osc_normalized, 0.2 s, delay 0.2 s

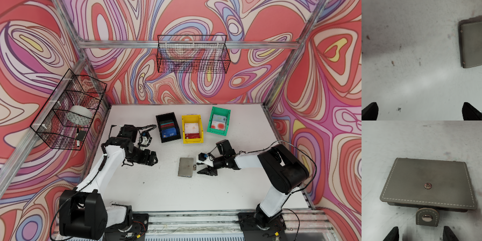R 247 -42 24, 2 82 -57, 100 -3 -2, 46. L 247 216 123, 19 -36 -91, -29 -91 30, 85. Camera -130 61 878, 64 -1 -77, -1 -100 0

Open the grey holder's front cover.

[0.020, 0.069, 0.014, 0.000, -0.011, -0.018, -0.04, -0.003, -0.003, -0.005, -0.160, 0.085, 0.157, 0.00]
